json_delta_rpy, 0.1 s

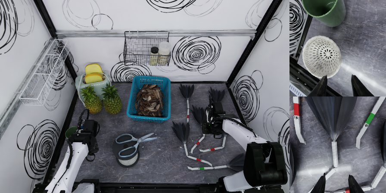R 314 -300 77, 30 -4 -95, -10 -99 1, 40. L 190 364 109, 19 37 -91, 43 -86 -26, 40. Camera -123 60 929, 63 0 -78, -1 -100 0

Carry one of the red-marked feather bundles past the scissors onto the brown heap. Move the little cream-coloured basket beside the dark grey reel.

{"right": {"position": {"x": 3.6, "y": 0.4, "z": -8.1}, "rotation": {"roll": 0.0, "pitch": 0.2, "yaw": 0.4}}, "left": {"position": {"x": 1.6, "y": 3.5, "z": -7.4}, "rotation": {"roll": 0.0, "pitch": 0.0, "yaw": 0.2}}}
